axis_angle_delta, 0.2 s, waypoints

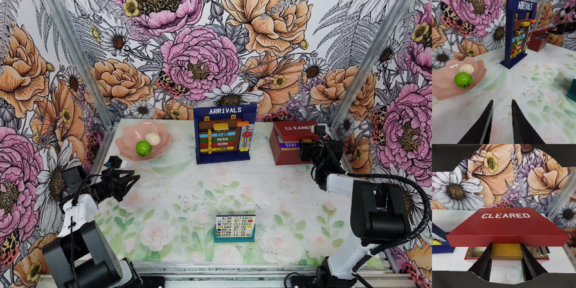R 493 -330 160, 95 5 -30, 6 -100 0, 44. L 316 328 177, 70 -62 -35, -66 -75 0, 26. Camera -140 58 887, 65 -2 -76, -1 -100 2

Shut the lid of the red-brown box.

right position: -1.1 -0.1 -4.4; rotation: -0.14 0.99 0.00 5.9; gripper: 4.2
left position: 0.0 0.0 0.0; gripper: 2.6
